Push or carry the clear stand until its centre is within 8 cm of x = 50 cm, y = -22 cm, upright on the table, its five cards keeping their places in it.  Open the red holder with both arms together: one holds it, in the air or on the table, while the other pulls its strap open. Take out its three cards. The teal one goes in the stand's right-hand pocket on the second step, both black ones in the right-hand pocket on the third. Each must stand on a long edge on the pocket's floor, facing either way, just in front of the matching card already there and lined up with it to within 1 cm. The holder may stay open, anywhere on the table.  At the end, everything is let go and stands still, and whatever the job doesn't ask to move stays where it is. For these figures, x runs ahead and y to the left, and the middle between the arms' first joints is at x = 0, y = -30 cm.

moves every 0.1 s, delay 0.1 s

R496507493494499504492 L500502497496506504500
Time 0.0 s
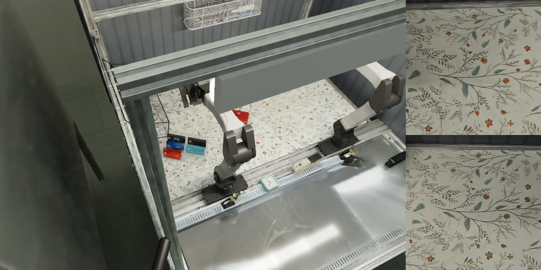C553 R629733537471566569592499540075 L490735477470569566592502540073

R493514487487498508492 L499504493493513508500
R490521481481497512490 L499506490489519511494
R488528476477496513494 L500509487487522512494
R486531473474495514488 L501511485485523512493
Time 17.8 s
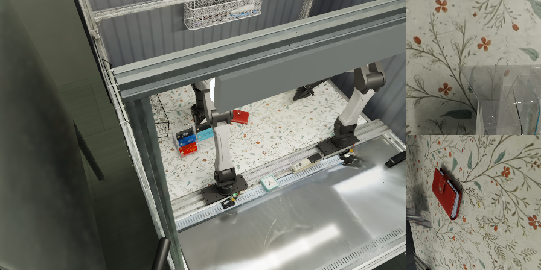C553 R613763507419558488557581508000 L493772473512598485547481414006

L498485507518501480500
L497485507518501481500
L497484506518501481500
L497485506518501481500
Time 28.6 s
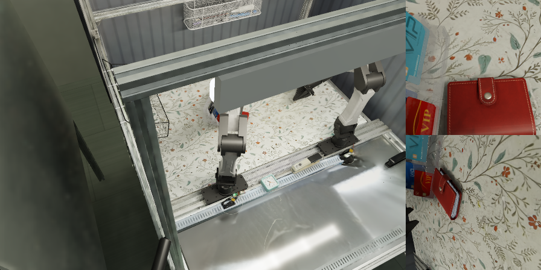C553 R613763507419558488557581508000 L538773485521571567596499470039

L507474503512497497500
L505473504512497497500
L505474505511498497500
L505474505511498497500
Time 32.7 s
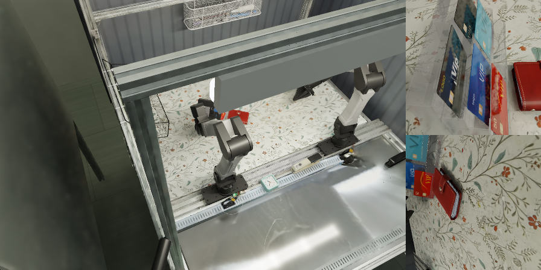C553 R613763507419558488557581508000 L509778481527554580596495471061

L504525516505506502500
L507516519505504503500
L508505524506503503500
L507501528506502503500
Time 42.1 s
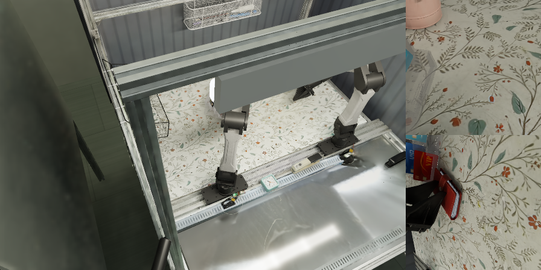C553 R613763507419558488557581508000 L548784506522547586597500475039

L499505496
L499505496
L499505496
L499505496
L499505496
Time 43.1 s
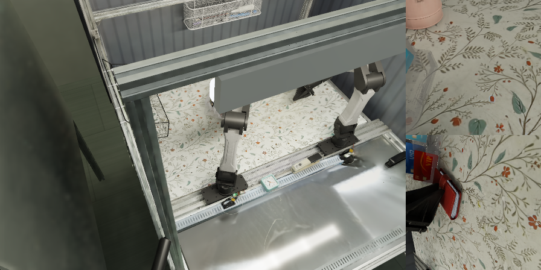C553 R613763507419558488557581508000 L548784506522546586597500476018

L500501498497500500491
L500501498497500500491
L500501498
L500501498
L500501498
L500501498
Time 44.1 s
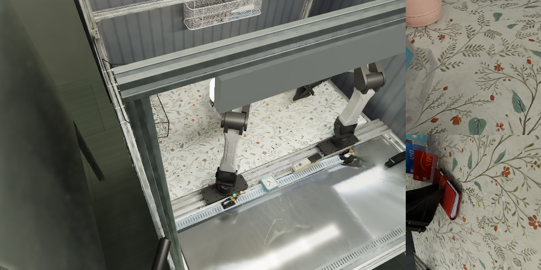C553 R613763507419558488557581508000 L548784506521548585597500476018

hold
hold
hold
R498511504 L507498499500503500490
R496523508 L515495498500506500490
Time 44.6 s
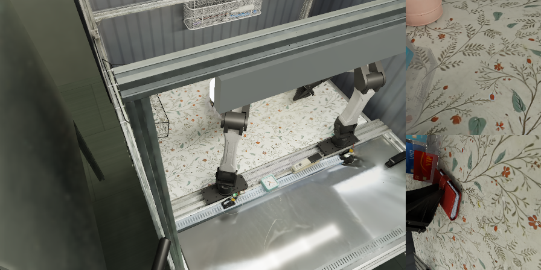C553 R613763507419558488557581508000 L548784506521548585597500476018

R495534511 L527495498500510500490
R494541512 L540495498501514500490
R495529508 L550494498502519499490
R496516506 L555494499502522499490
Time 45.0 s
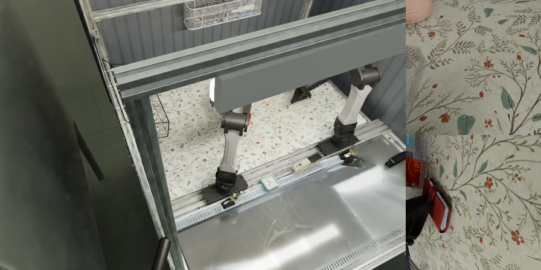C553 R612773510420558487558581507000 L554784504526551582595500470018

R497506503 L553494501503526498490
R498504501 L549494503504529498490
R499504499 L546494503504532497490
R499504498 L546494502505534497490
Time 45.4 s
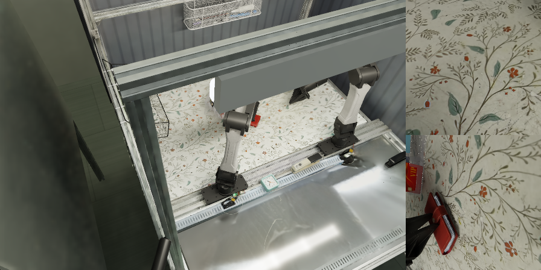C553 R611773512419558489557582509000 L565784503542553574587499451018

R499504497 L548494501504535497490
R500504497 L547495499505536497490
R501503498 L547495498505536497490
R501502499 L547495497505536497490
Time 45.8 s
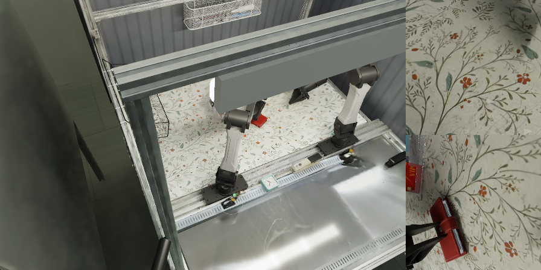C553 R611774511419558488557582508000 L573784503559553561573497432018

L546495497505536497490
L545495496506535496490
L535496497506527496490
L531496497506524496490
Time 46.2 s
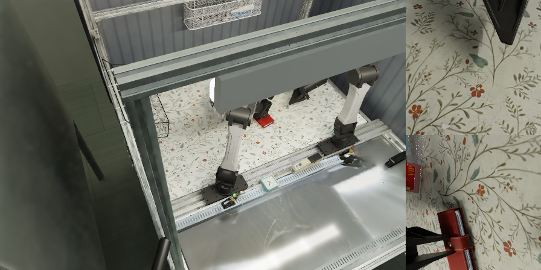C553 R611774511419558488557582508000 L583784501575552541551495414018

L528496499506522497490
L529496501506521497490
L527496501507519497490
L524498502508517496490
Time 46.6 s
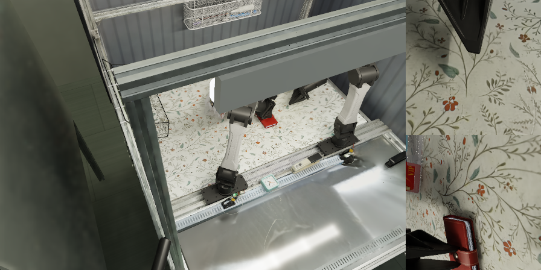C553 R611774511419558488557582508000 L589784500581552525534493406018

L521498503508516496490
L521500505508515496490
L521501505508514496490
L519501506508512497490
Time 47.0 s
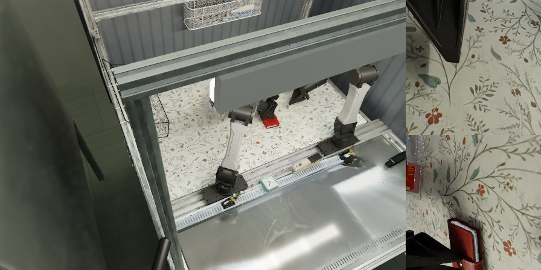C553 R611774511419558488557582508000 L591784499584551518525492404018

L517501506508509497490
L515501506507507497490
L514501506507506497490
L513501507507506497490
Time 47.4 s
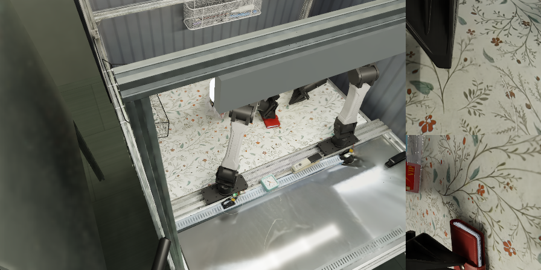C553 R611774511419558488557582508000 L592784499585551514521492402018

L513501507507505497490
L511501507507504498490
L508501506506502499490
L505501506505501499490
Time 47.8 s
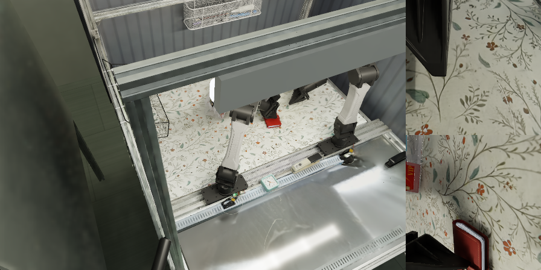C553 R611774511419558488557581508000 L595784499587548511516494401018

L502501506504500500490
L500501505503499500490
L499501505
L498501505
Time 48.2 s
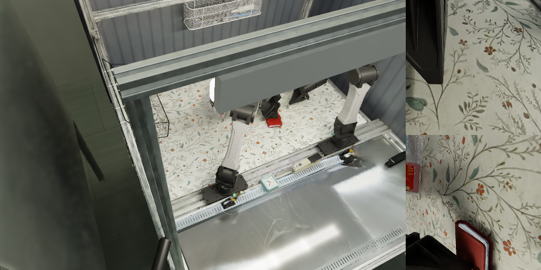C553 R611774511419558488557581508000 L596784499588547511514496401018

L497501504
L497501504
L497501504
L497501504
L497501503
L497500503
L497500503
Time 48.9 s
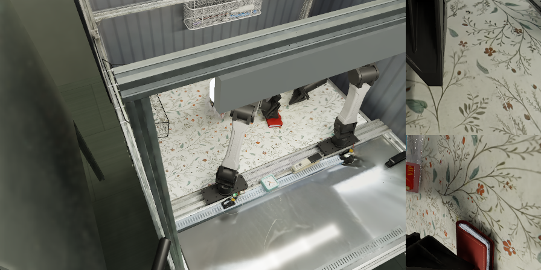C553 R611774511419558488557581508000 L597784499588547511514497401018

L497500503
L497500502
L497500502
L497500502
L497501502
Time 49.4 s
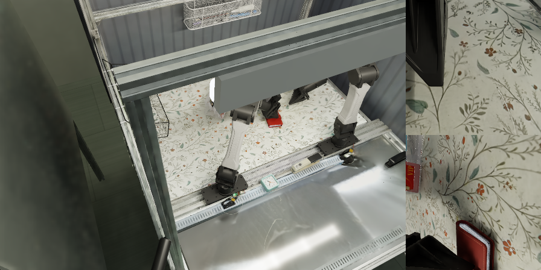C553 R611774511419558488557581508000 L597784499588546512515497401018

L497500502
L497500502
L497500502
R486504497 L497500502
R472509495 L497500502
R462512493 L497500502
R469508500 L497500502
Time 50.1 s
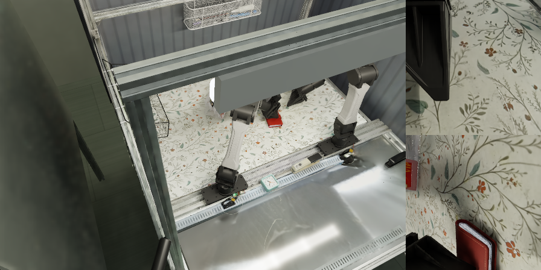C553 R605777507420559485558581508000 L597784499588546512515497401018

R475510507502504501500 L497500502
R479513509502505501500 L497500502
R480517505501504500500 L497500502
R483514502 L497500502
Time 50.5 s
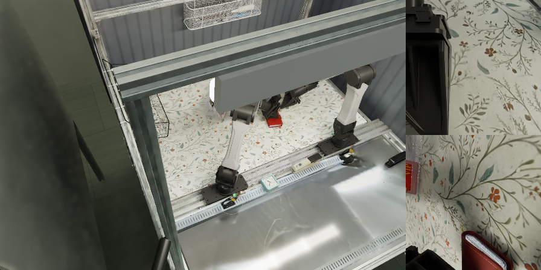C553 R599779507420558487558581508000 L597784499588546512515497401018

R488512504 L497500502
R492511507501503501500 L497500502
R495513505 L497500502
R496512503 L497500502
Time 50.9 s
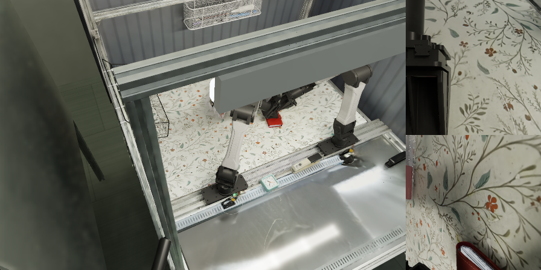C553 R596783507420559489558581508000 L597784499588546512515497401018

R496511502 L497500502
R496510502 L497500502
R496511502 L497500502
R496512501 L497500502
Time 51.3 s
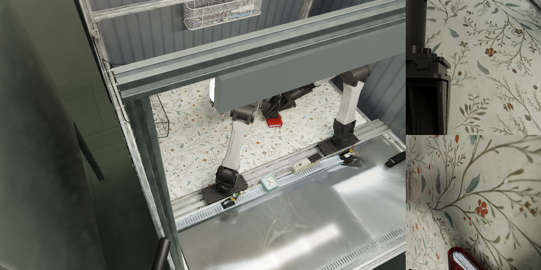C553 R596785508419558489557582507000 L597784499588546512515497401018

R497512501 L497500502
R498512500 L497500502
R499512500 L497500502
R500512500 L498500502
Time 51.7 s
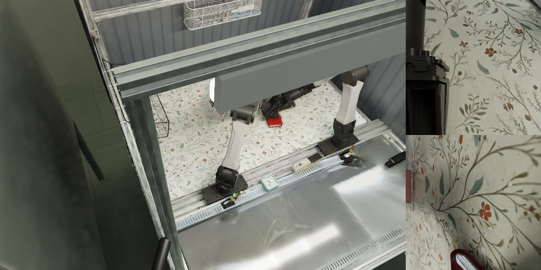C553 R595785508418556489556583507000 L597784499588546512515497401018

R500512500 L497500502
R500512500 L497500502
R500511500 L498500502
R501511500501500497500 L498500502
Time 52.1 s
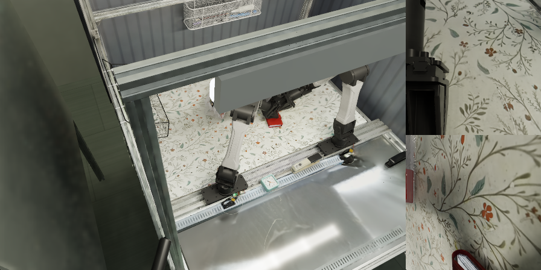C553 R594785508417555489554584507000 L597784499588546512515497401018

R501511500501500496500 L498500502
R501511500501500496500 L498500502
R501511500501500496500 L498500501
R501511500501500496500
R501511500501500496500
R501511500501500496500
R502511500501501496500
R502511500501501496500
R502511500501501496500
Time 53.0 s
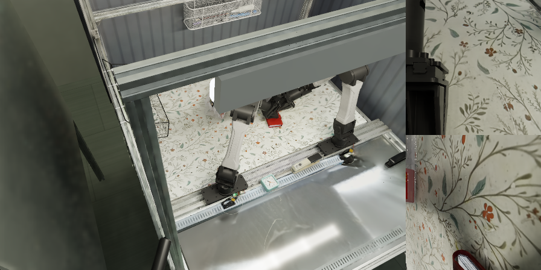C553 R594785508417554488554584507000 L597784499588546512515497401018

R502511500501500495500
R502511500501500495500
R502511500501500495500 L499495501
R502511500501500495500 L500489501
R502511500501500495500 L500484501
R502511500501500495500 L500479502
R502511500501501495500 L501479501
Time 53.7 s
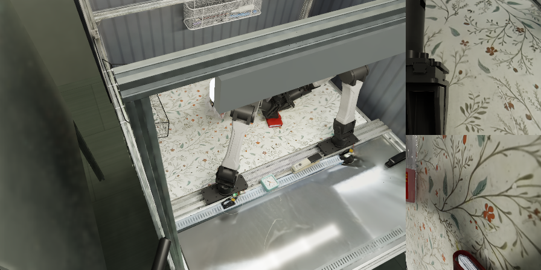C553 R594785508417554488554584507000 L596784499587548512516497401018

R503511500500501495500 L502479501
R503511500500501495500 L503479501
R503511500500501495500 L503479501500502497490
R503511500500501495500 L503479501501502497490
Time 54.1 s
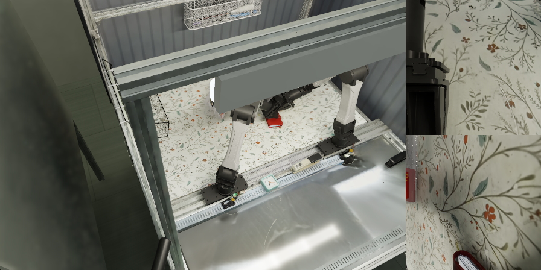C553 R594785508417554488554584507000 L596784499586550513516498401018

R503511500500501495500 L503479501501502497490
R503511500500501495500 L503480501501501496490
R503511500500501495500 L503481501501501496490
R504511500500501495500 L504482501501501495490
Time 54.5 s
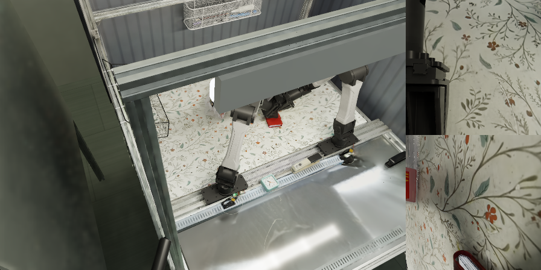C553 R594785508416554488553584508000 L596784499585552513517497401018

R504511500500501494500 L505482502501502495490
R505511500500502494500 L505483502502502495490
R505511500500502494500 L505483502502502495490
R506511501500502494500 L506484502503502495490
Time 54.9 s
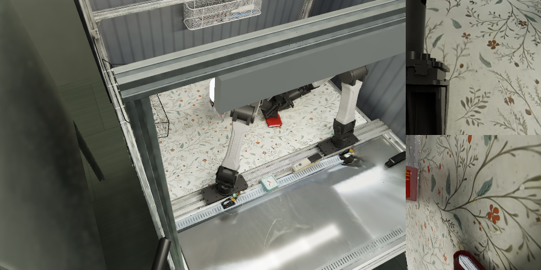C553 R593785507416553488553585508000 L595783499584552513517496402018

R506511501500502494500 L506484503503502495490
R507511501500502494500 L507485503503503495490
R507511501500502494500 L507486503504503495490
R507512502500502494500 L507487503504503496490
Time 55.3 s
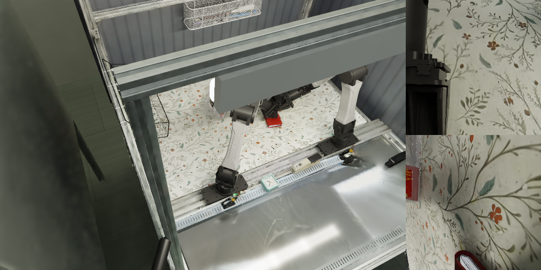C553 R593784507416553487552585508000 L595783499585552512518495402018

R507512502500502493500 L507487503504502496490
R508513502501502493500 L506489503504502497490
R508514502501502493500 L506490503504502497490
R509515502501503492500 L506492503504502497490
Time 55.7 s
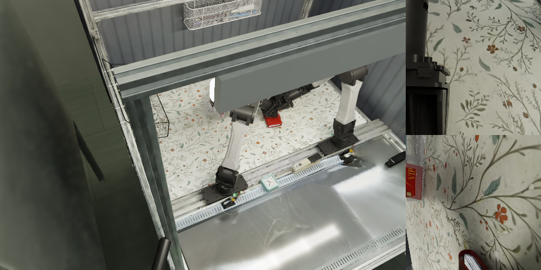C553 R592784507415552487551586508000 L595782499585551512518495402018

R509515502501503492500 L506493503504502497490
R509515502501503492500 L505493503504502497490
R509516502501503492500 L505493504504502498490
R509516502501503492500 L504494504504501498490
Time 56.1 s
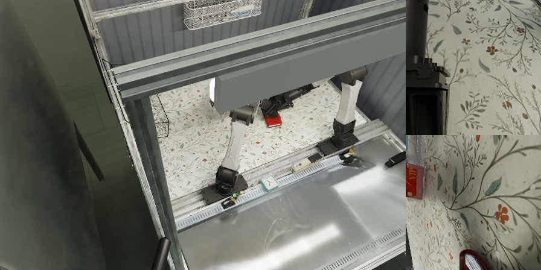C553 R592783507415551487551586508000 L595781499586550512517495402018

R509516502501503492500 L504494504503501498490
R509516502501503491500 L504495504503501499490
R509516502501503491500 L503495504503501499490
R509516502501503491500 L503495503503501499490
R509516502501503491500 L503495503503501499490
R509516502501503491500 L503496503503501499490
R509516501501503491500 L503496503
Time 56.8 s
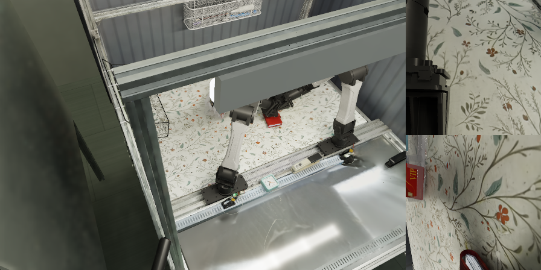C553 R592783507415551487551586508000 L595781499586550512517495402018

R509516501501503491500 L502496503
R509516501501503491500 L502497503
R509516501501502491500 L502498503
R509516501501502491500 L501498502
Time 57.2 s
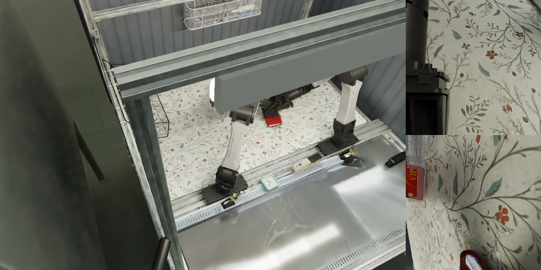C553 R592783507415551487551586507000 L596780499587549512516496401018

R509517501501502491500 L501499502
R509517501501502491500
R509517500501502491500 L499502501
R509517500501502491500 L499503500
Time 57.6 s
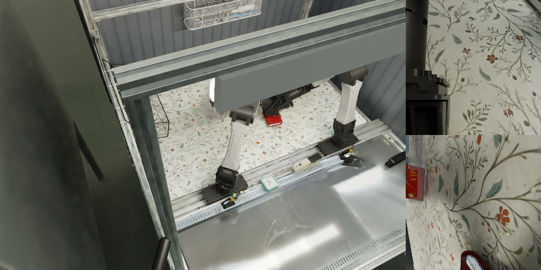C553 R592783508415551487551586507000 L596779500587548512516497401018

R509517500501502491500 L498503500
R509517500501502491500 L498504500
R509517500501502491500 L498504500
R509517500501502491500 L498501500
R509517500501502491500 L499497500
R509517500501502491500 L499498500
R509517500501502491500 L499498500
R509518499501502491500 L498500499
R510518498501502491500 L497501498497499501490
